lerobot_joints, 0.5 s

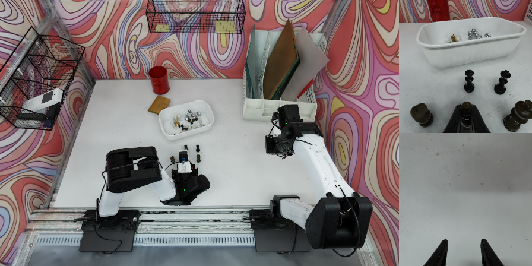R joints 1 61 49 -58 0 1, 228 -299 136, 33 0 -94, 0 -100 0, 37. L joints -75 116 35 35 -71 -45, 237 40 35, 96 5 -26, 6 -100 0, 13. Camera -196 -28 879, 56 1 -83, 0 -100 -1
{"right_j1.pos": 1.4, "right_j2.pos": 61.5, "right_j3.pos": 48.8, "right_j4.pos": -57.8, "right_j5.pos": 0.3, "right_j6.pos": 0.7, "right_grip.pos": 41, "left_j1.pos": -74.5, "left_j2.pos": 116.4, "left_j3.pos": 34.7, "left_j4.pos": 34.8, "left_j5.pos": -70.8, "left_j6.pos": -45.3, "left_grip.pos": 15}

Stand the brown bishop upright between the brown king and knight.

{"right_j1.pos": 1.4, "right_j2.pos": 61.5, "right_j3.pos": 48.8, "right_j4.pos": -57.8, "right_j5.pos": 0.3, "right_j6.pos": 0.7, "right_grip.pos": 41, "left_j1.pos": -74.6, "left_j2.pos": 118.3, "left_j3.pos": 34.8, "left_j4.pos": 36.0, "left_j5.pos": -70.7, "left_j6.pos": -45.6, "left_grip.pos": 36}
